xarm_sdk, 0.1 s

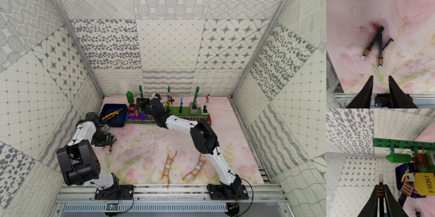R 483 203 229, 71 70 -6, 2 -11 -99, 15. L 241 394 87, 5 -3 -100, 8 -100 3, 33. Camera -135 44 878, 64 0 -76, 0 -100 0
right.set_servo_cartesian([483.2, 203.2, 228.9, -93.3, -5.2, -45.2])
right.set_gripper_position(141)
left.set_servo_cartesian([241.0, 394.1, 86.8, 178.1, -2.8, 4.8])
left.set_gripper_position(308)

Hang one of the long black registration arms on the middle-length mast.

right.set_servo_cartesian([508.2, 197.8, 245.1, -89.2, -0.1, -48.4])
right.set_gripper_position(0)
left.set_servo_cartesian([240.9, 394.1, 86.8, 178.1, -2.7, 4.8])
left.set_gripper_position(302)
